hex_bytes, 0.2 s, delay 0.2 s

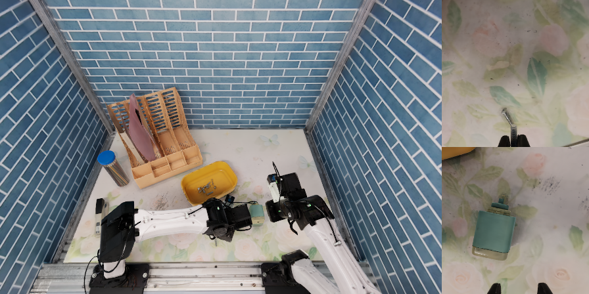R 198 731 312, -11 91 40, 96 0 28, 30. L 6 809 261, 5 97 23, 93 3 -35, 4. Camera 901, 0 77 63, 100 -1 0

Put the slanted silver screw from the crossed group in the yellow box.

800800800800800800AF27FC7F9805800800800FC9
